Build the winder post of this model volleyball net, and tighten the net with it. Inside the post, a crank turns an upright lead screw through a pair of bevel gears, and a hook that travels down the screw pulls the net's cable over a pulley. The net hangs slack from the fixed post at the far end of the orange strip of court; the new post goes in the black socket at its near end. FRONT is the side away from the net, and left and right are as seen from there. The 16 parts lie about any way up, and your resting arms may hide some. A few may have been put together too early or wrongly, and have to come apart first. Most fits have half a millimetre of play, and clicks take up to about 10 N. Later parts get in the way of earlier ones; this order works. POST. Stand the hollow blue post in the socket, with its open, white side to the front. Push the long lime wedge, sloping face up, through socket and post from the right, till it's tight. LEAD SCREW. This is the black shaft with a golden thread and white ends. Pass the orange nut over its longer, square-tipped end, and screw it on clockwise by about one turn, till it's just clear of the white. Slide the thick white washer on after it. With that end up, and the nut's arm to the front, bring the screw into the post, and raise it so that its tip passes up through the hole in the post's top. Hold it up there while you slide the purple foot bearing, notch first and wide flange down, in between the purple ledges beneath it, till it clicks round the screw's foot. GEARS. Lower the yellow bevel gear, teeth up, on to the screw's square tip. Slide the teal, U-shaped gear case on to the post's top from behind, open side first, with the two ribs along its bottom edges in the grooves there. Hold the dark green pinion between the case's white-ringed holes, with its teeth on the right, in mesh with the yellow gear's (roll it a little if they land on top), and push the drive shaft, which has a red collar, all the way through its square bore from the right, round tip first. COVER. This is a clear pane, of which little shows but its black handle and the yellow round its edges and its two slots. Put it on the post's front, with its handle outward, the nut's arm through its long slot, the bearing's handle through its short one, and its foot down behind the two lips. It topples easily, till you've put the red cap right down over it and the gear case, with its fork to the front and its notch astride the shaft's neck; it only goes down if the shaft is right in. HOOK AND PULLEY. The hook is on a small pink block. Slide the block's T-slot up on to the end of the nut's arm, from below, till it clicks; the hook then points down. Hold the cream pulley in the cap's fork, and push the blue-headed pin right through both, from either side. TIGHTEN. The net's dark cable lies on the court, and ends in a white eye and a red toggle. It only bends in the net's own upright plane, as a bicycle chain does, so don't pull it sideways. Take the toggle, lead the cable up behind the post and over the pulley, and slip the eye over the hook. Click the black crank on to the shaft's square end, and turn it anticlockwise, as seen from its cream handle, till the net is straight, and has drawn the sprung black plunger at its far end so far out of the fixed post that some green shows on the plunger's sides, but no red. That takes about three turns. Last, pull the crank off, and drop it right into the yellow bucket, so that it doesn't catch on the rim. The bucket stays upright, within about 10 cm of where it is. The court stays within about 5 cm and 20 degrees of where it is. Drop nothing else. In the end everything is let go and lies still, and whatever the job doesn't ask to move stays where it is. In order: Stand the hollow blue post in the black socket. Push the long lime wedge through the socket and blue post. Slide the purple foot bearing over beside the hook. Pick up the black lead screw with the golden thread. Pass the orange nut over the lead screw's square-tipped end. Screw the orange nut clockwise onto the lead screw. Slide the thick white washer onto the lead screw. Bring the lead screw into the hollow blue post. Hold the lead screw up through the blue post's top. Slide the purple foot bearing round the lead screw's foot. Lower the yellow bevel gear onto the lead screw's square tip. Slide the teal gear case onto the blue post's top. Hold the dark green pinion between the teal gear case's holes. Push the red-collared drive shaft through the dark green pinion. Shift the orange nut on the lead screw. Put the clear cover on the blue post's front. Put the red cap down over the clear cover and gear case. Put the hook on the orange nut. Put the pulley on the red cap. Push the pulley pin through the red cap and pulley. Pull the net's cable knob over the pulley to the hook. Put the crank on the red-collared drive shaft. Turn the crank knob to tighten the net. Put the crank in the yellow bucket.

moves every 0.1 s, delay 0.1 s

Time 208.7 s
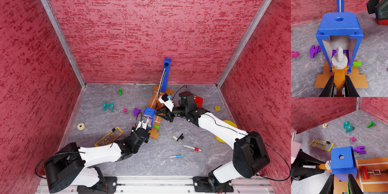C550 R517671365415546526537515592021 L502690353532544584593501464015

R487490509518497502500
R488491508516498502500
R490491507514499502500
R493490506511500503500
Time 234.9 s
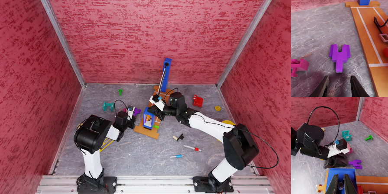C550 R505672369414539531533498594008 L480716386536550579591499459035

R500496500 L502504508
R500496500 L503504507500501500500
R500496500 L503503506
R500496500 L503503507
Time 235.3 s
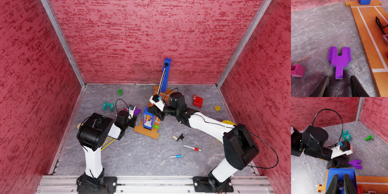C550 R505672369414539531533498594008 L482718389536550578591499459035

R500496500 L503504507
R500496500 L502503505
R500496500 L500502502
R500496500
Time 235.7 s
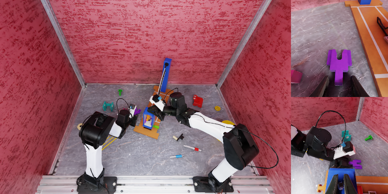C550 R505672369414539531533498594008 L482719391536550578591499458035

R500496501
R500496501
R500496500
R500496500
R500496500
R500496500
R500496500
R500496500
R500496500
R500496500
R500496500
R500496501 L500501500500500500465
R500496500 L500501500500500500465
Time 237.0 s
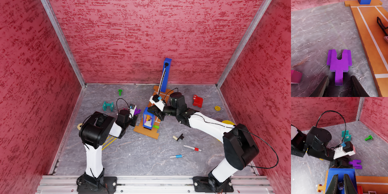C550 R505672369414539531533498594008 L482719391537550578591499458017

R500496500 L500501500500500500483
R500495500 L500501500500500500488
R500496500 L500501500500500500488
R500495501 L500501499500500500488
R500495501
R500496500
R500496500
R500496500
R500496500
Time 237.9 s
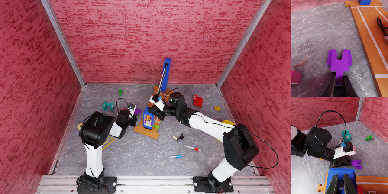C550 R505672369414540531533498594008 L482719391537550578591499458012

R500496500
R500496500
R500496500
R500496500
R500496500
R500496500
R500496500
R500496500
R500496500 L500492500
R500496500 L500483500
R500496500 L500470487
R500496500 L500457474499499500490
R500496500 L499459463
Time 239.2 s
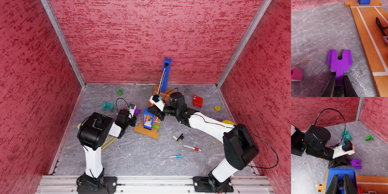C550 R505672369414540531533498594008 L482716389537551578591499458012

R500496501 L499470458498498500490
R500496501 L497488456496497501490
R500496501 L494495455494496502490
R500496500 L494493456495495501490
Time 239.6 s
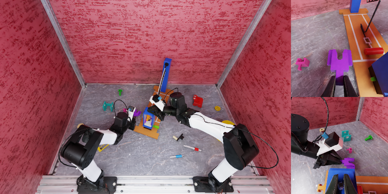C550 R505672369414540531533498594008 L482706374538551577590499457012

R499496500 L494489457497495500490
R499496500 L497489458497494500490
R500496500 L499493457496494501490
R500496501 L500495458496493501490
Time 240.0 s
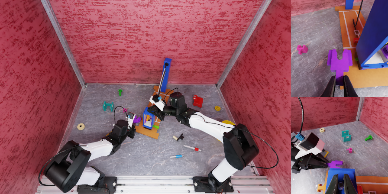C550 R505672369414540531533498594008 L484701360538551577590499456012

R500496501 L505499460496492501490
R500496501 L509502463495491502490
R500496500 L511504467495491502490
R500496501 L502502480497490502490
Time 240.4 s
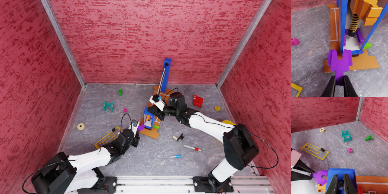C550 R505672369414540531533498594008 L490701347539553575589499455012

R500496500 L504496493499490500490
R500496501 L509491501501490499490
R500496500 L515490502501492498490
R500496500 L517490501501493498490
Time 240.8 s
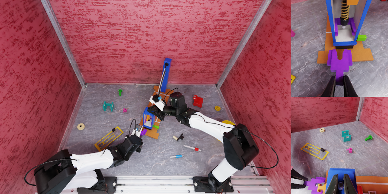C550 R505672369414540531533498594008 L494703342535557575591500458012

R500496500 L511490503501493498490
R500496500 L506490507502494499490
R500496501 L502490511502494499490
R500496501 L501490512502495499490
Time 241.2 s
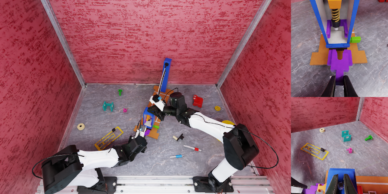C550 R505672369414540531533498594008 L498704342533557575592500460012

R500496501 L503489513502496498490
R500496500 L503487515502496498490
R500496500 L504487514502496498490
R499495500 L505487511503498497490
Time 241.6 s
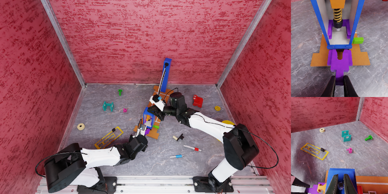C550 R505672369414540531533498594008 L498704345531558576593500462012

R500496500 L504488507502498497490
R500496500 L503489505502499498490
R500495501 L503490504
R500496500 L503490504
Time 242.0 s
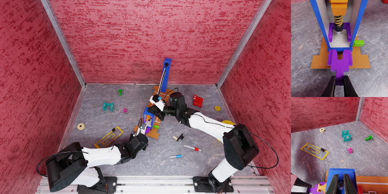C550 R505672369414540531533498594008 L499703345531557576593499462012

R500496501 L502490504
R500496500 L501493503
R500496500 L499496502
R500496500 L498498500
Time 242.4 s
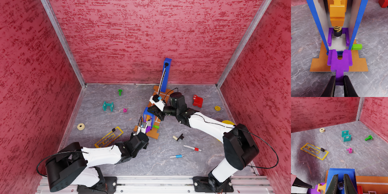C550 R505672369414540531533498594008 L500701346532556577593498463013

R500496500 L498499500
R500496500 L499498500
R500496500 L499498500
R500496501
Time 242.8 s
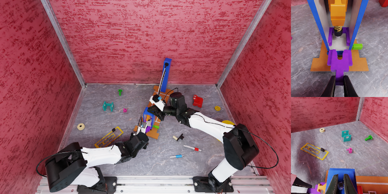C550 R505672369414540531533498594008 L500701346532556577593499463013

R500496501
R500496501
R500496500
R500496500
R500496500 L500500500501499499490
R500496501 L500500499502498499490
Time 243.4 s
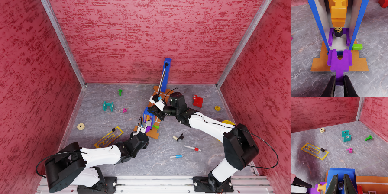C550 R505672369414540531533498594008 L499701346531556577593499463013

R500496500
R500496500
R500496500 L501502499
R500496500 L501503498
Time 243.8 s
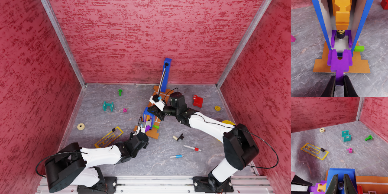C550 R505672369414540531533498594008 L499700347530554579594500465012

R500496500 L501504498
R500496500 L499505498
R500496501 L498506499
R500496500 L499505499
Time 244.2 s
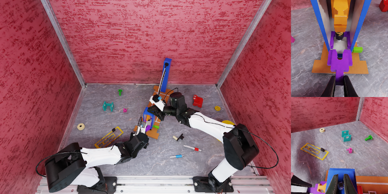C550 R505672369414540531533498594008 L499700347531553579594498465012

R500496501 L499504499
R500496500 L500502500
R500496501
R500496500
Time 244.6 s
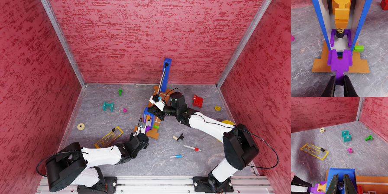C550 R505672369414540531533498594008 L499701347530554579594499465013

R500496501
R500496500
R500496500
R500496500 L501500502
R500496501 L501500505
R500496501 L501500504
R500496501 L503498503
R500496500 L503496503
R500496500 L502496503
